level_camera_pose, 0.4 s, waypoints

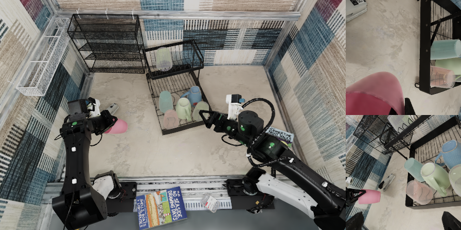R 132 644 386, -62 31 72, 68 68 29, 89. L -271 729 414, 35 73 59, 77 -58 26, 7. Camera 920, -1 86 51, 100 2 0
R533661347438531572568568529089 L432682353535573559577442526007

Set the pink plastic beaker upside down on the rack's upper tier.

R524658344442516580531595504089 L464665355565538566539409513000
